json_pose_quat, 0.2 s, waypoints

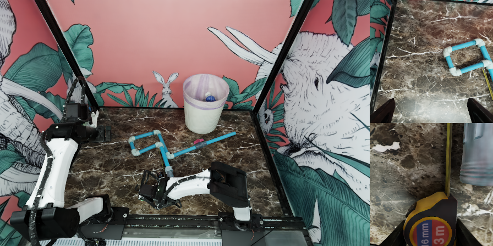R 81 34 25, 25 3 -97, 35 -94 6, 55. L 263 342 267, 56 8 -83, 14 -99 0, 92. Camera -175 -42 882, 65 1 -76, 4 -100 2
{"right": {"position": [0.081, 0.034, 0.025], "rotation": [0.007, 0.976, 0.179, 0.126], "gripper": 0.055}, "left": {"position": [0.263, 0.342, 0.267], "rotation": [0.022, -0.953, -0.068, -0.293], "gripper": 0.092}}

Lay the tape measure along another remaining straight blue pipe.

{"right": {"position": [0.077, 0.035, 0.027], "rotation": [0.015, 0.973, 0.192, 0.124], "gripper": 0.038}, "left": {"position": [0.263, 0.342, 0.268], "rotation": [0.022, -0.953, -0.068, -0.294], "gripper": 0.093}}
